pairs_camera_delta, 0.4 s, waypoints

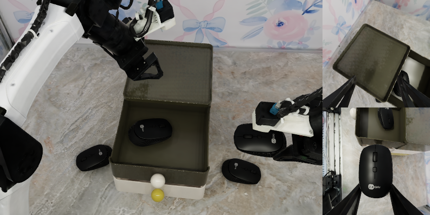R 221 63 610, -44 37 82, 8 -89 45, 57. L -26 -102 714, 55 30 78, 41 72 -57, 85. Camera 778, -1 -61 -79

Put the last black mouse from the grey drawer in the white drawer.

R: position x=-4 y=+8 z=+3 rotation rx=-0.9 ry=-2.1 rz=-2.0 grip=-6 | L: position x=-9 y=+63 z=-24 rotation rx=+0.7 ry=-5.5 rz=+7.8 grip=+1
